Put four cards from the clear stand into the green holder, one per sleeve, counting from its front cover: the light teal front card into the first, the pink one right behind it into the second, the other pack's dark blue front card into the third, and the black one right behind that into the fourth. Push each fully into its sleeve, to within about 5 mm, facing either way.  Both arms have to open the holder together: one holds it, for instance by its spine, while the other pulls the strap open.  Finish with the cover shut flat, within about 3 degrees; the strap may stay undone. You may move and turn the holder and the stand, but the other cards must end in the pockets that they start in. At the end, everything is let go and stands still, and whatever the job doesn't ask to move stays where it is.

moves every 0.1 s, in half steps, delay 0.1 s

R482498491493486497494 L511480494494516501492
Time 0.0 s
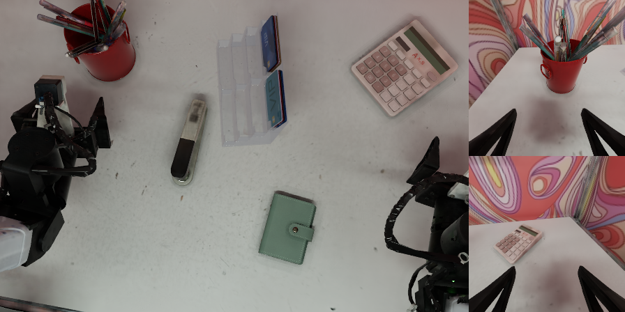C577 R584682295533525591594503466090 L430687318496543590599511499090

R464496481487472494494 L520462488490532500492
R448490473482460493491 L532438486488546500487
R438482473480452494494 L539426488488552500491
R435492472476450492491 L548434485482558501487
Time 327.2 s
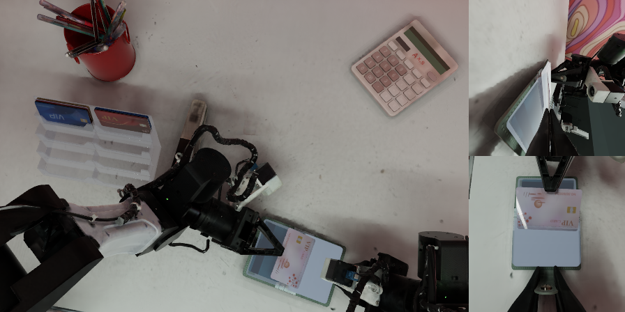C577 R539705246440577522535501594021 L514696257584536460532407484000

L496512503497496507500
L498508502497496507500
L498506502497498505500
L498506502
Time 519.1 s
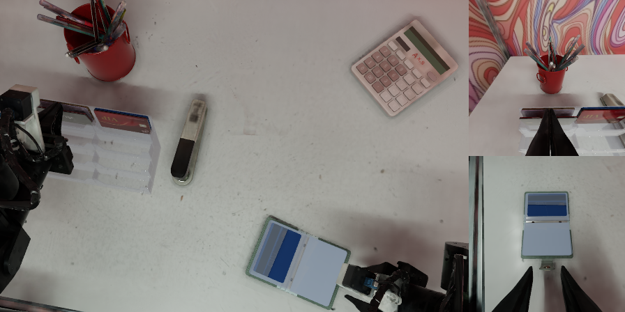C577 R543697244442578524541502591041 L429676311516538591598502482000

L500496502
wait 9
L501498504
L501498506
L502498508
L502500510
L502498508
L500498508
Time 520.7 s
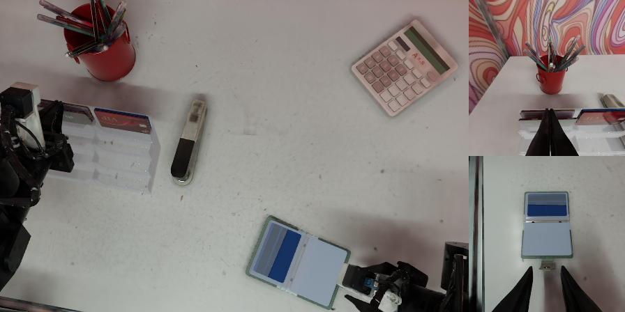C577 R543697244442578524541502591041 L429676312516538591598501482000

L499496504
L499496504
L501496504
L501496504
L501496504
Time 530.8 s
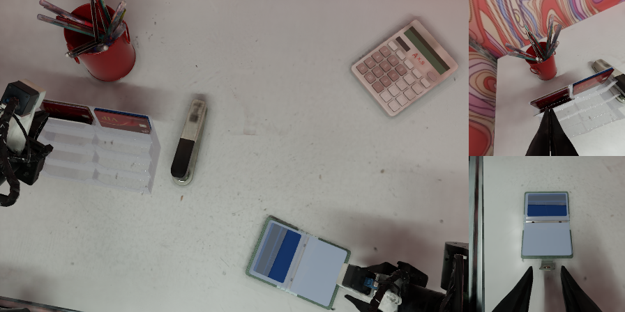C577 R543697244442578524541502591041 L426670305527562573583523450000

L510474490486548533514
L509474492486548533505
L509478492486546531500
L509482494486546531500
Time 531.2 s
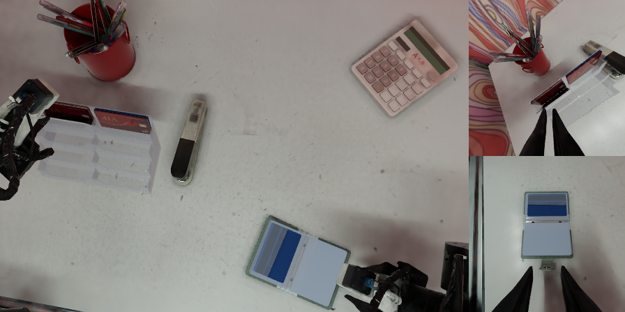C577 R543697244442578524541502591041 L426668304529574561566530431004

L507488497486546531506
L506490501486544533506
L505492503486544535507
L505494505486544535505
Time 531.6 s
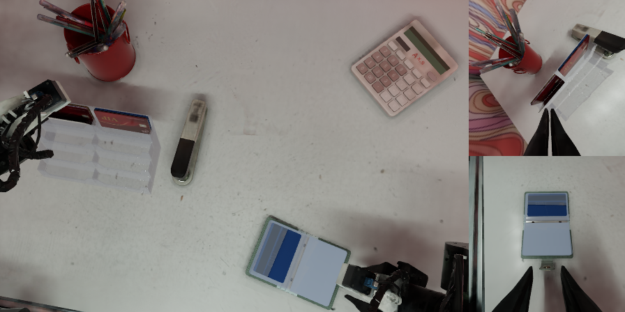C577 R543697244442578524541502591041 L426668303529584547546531417003

L501496506486542535505
L501496506484542536500
L501496506484542536500
L501496506484542536500
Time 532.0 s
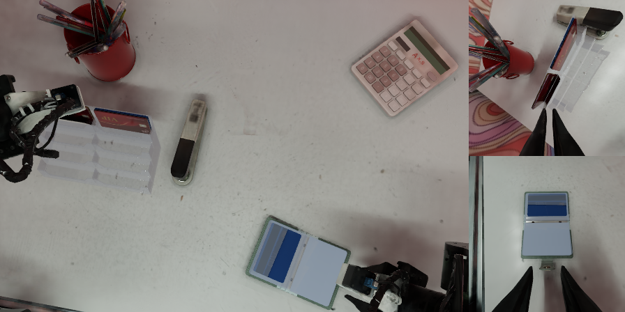C577 R543697244442578524541502591041 L427669304522592534523528407007

L499498504484540536505
L498500502483540536505
L498500502483540536505
L496498503483540536500
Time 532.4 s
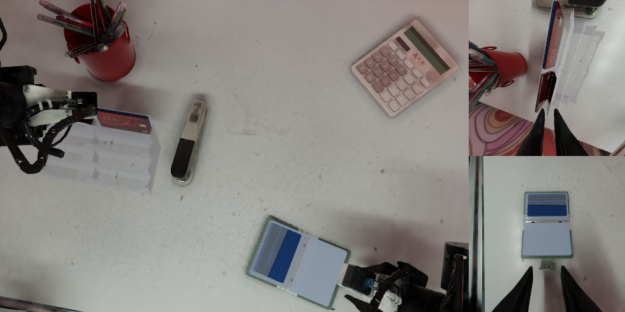C577 R543697244442578524541502591041 L427670306510597521497521402012

L496496501487528525500
L495492497491518516500
L495492497496510509500
L500490498499506504500
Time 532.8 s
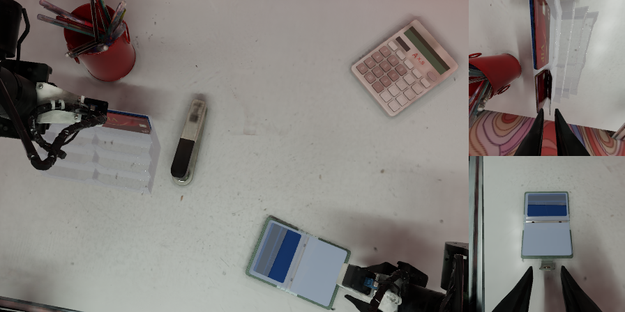C577 R543697244442578524541502591041 L426671306502599515485515402014

L503488504
L505488503
L505490503
L502496502
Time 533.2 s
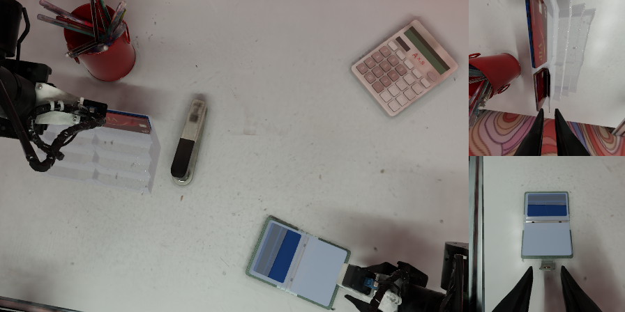C577 R543697244442578524541502591040 L426670306501599515483515403014

hold
hold
hold
hold
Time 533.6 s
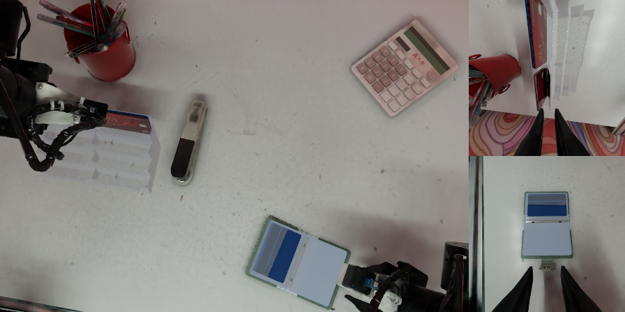C577 R543697244442578524541502591040 L426670306501599514482514403014

hold
L500512502504500499500
L500524502506500499500
L500532502508500498500
L500528502510500498500
L501516506512500498500
L502508510514500497500
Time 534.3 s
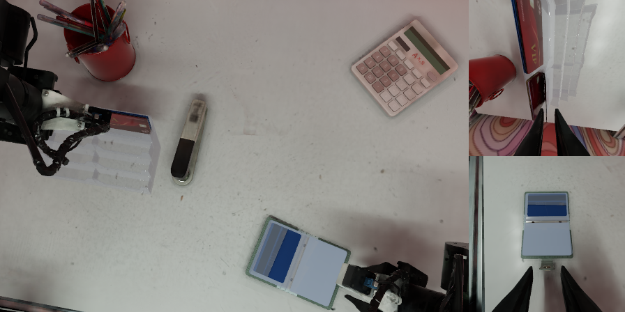C577 R543697244442578524541502591040 L426675305501599513482513402014

L502506510512500498500
L502508508512500498500
L502510508510500498500
L501510506508500498500
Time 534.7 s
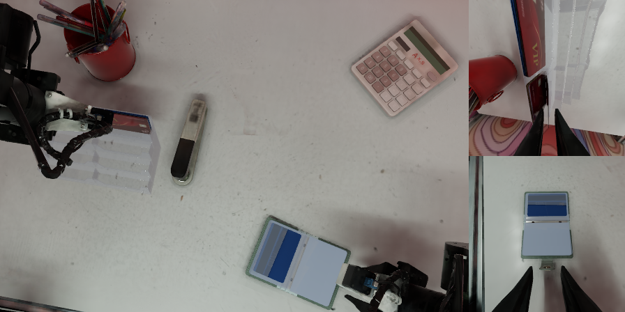C577 R543697244442578524541502591040 L427678306501599515482515403014

L501502506508500498500
L501500504506500499500
hold
hold
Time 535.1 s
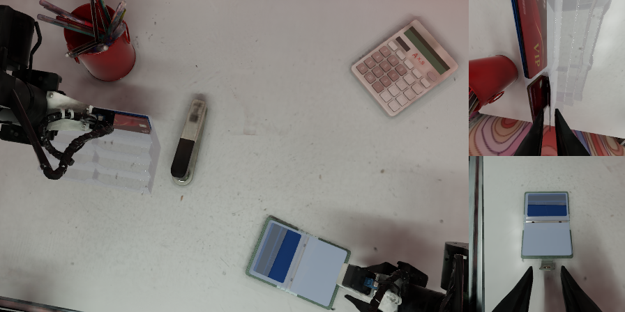C577 R543697244442578524541502591040 L427678307501599517482517403014

L500500498504500499486
L500500498504500499486
L500496500
L500496498
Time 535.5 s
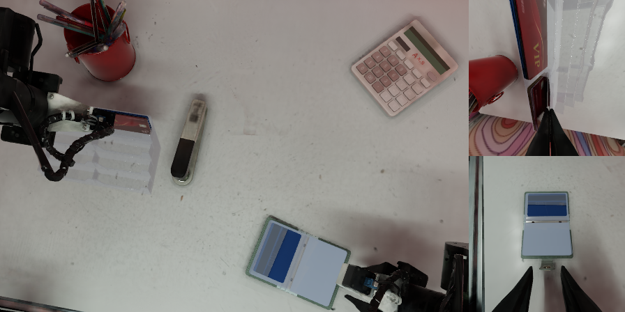C577 R543697244442578524541502591040 L427679307502598518482518403000

L500496500
hold
hold
hold
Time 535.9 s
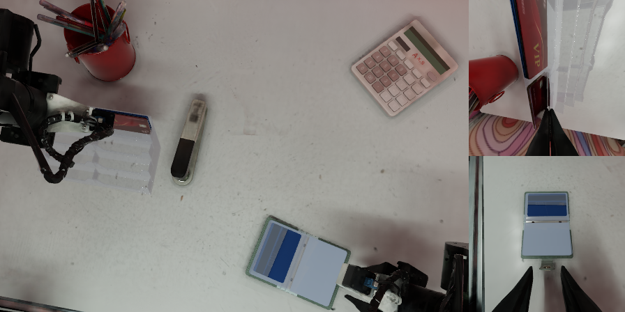C577 R543697244442578524541502591040 L427679307502598518482518403000

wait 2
L499486496
L501472494
L500456490
L500444488
L499430484
L500422478
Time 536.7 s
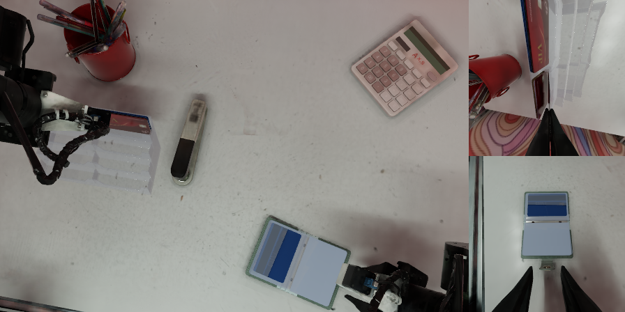C577 R543697244442578524541502591040 L427672306502598520482520404000

L514432469489494496500
L531446461480488494500
L556472453469478488500
L573492447460470483500
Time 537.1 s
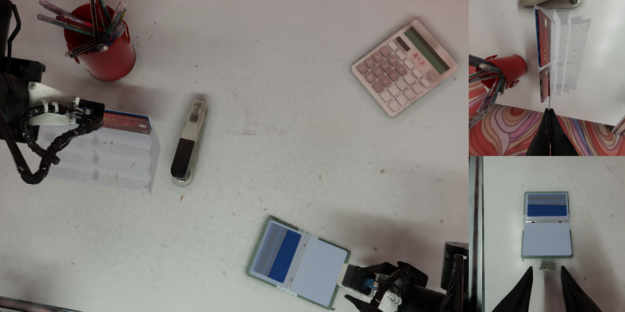C577 R543697244442578524541502591040 L430660303503598519485520403000

L583512445453462480500
L585520445449458479500
L585516447449456479500
L586512449449454479500
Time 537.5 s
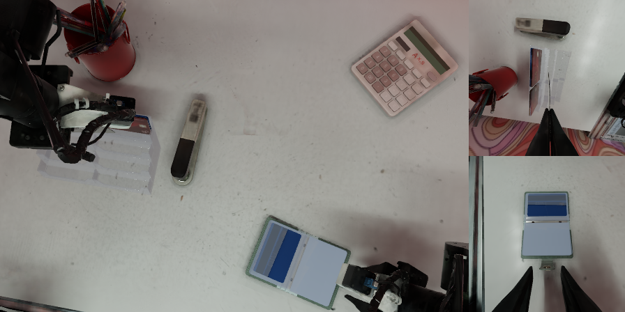C577 R543697244442578524541502591040 L441661298509600504497505400000

L588510448449454479500
L589512446449454479500
L589512446449454479500
L591510446450454481500
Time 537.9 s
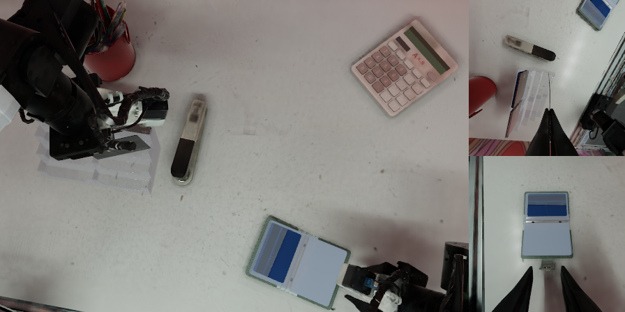C577 R543697244442578524541502591040 L454663291519598488515485402000

L592512448450456481500
L591514446447456480500
L591516446447456480500
L591520446445456480500
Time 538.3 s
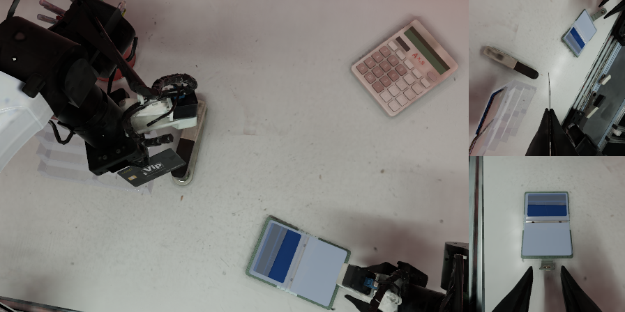C577 R543697244442578524541502591040 L466663284531592476530467411000

R493518503 L594520449447456480500
R485536507 L596520451447456480500
R485544505 L597520453447456480500
R489542508 L599516452449458477500
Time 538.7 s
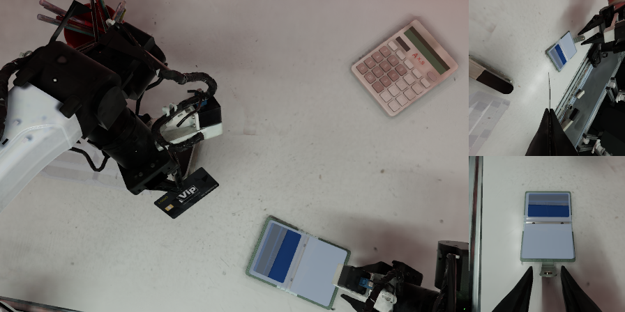C577 R541701243441578522539504592040 L480667275545582464543444429000

R499522515 L599512454451458477500
R503510514 L600506456452458475500
R504506509502504498485 L598502459459458475500
R505506503500504498485 L595500463462460473500
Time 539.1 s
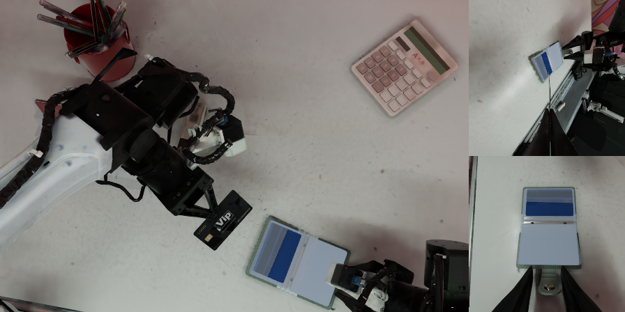C577 R540703244441577524539502592037 L491672268555572457550431449000

R504508501498502498479 L590504470466466474500
R504508499498502498486 L587512477471470475500
R504508499498502498479 L581522486475476478500
R504506499498502498480 L575530488480480479500
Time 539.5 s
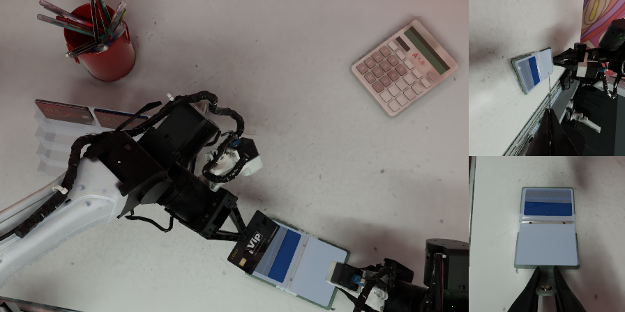C577 R540703245441577524539502592021 L501678261566562458553421468000

R504504499498502498480 L566536493486486482500
R502504498 L557546497489490486500
L547546499492494489500
L533530504494496491500
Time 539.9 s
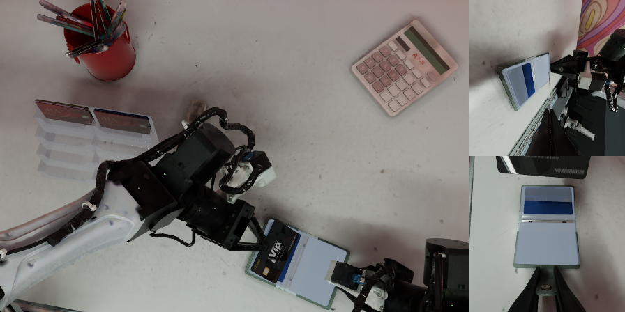C577 R540704245441577524540502592021 L509684258572556460551417475000

L527524503497498493500
L523524502497500493500
L520532496495502495500
L515534495493502497500
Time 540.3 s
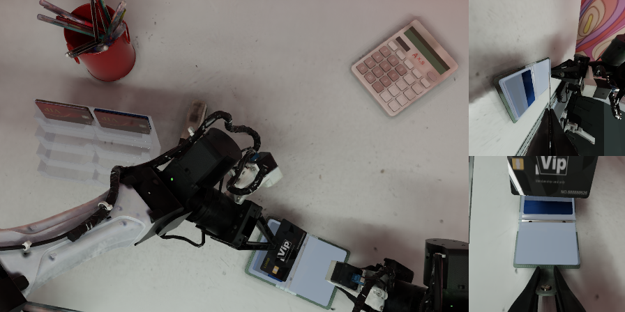C577 R540704245441577524540502592021 L512687259575554461549416476000

L515530493
L515526493
L513528493
L513528493
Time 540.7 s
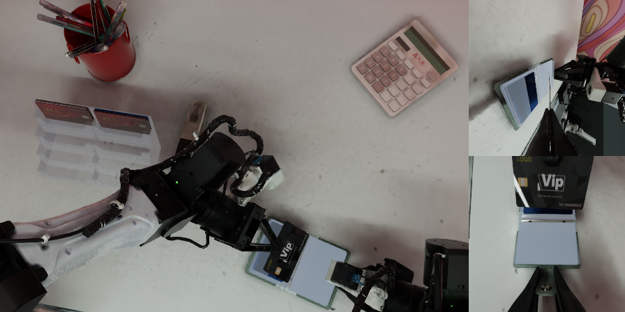C577 R540704245441577524540502592020 L513690258575554461549416477000

L509524494
L509518494
L507514495
L505514495
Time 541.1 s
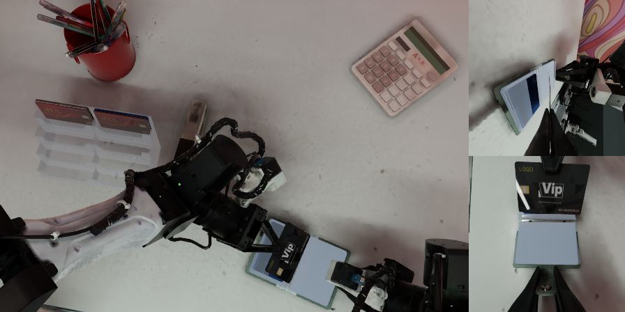C577 R541704245441577524540502591020 L514692258575553461548415477000

L505514495
L505514495
L503512495
L503504495
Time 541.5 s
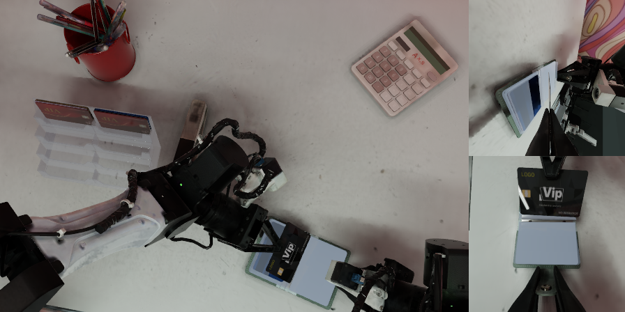C577 R541704245441577524540502591020 L514694258575554461549416478000

L504498497
L502496498
hold
hold
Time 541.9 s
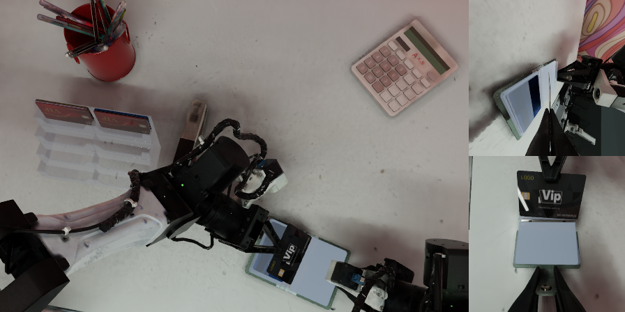C577 R541704245441577524540502591020 L514694258575552460548415478000

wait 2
L506506497
L511510496500502502500
L515514495
L512508500
